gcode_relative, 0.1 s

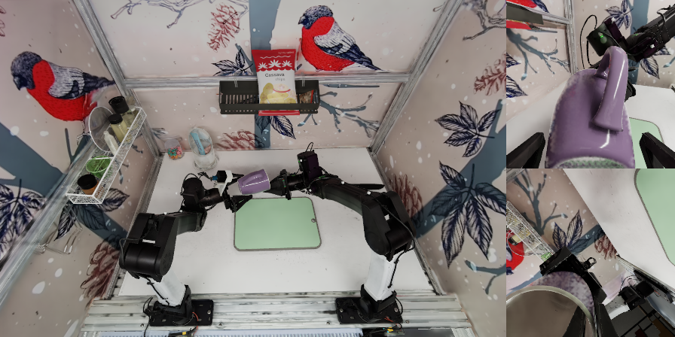R 371 20 189, -1 96 -28, -58 -23 -78, 8. L 362 95 216, 32 -95 0, -95 -32 -2, 88. Camera -119 58 895, 64 1 -77, -1 -100 -2

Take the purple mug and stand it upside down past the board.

T1 G91 G1 X0.0 Y0.0 Z0.0 A0.0 B0.0 C0.0 S0.0
T2 G91 G1 X0.4 Y-2.1 Z-0.1 A0.0 B0.0 C0.0 S88.7
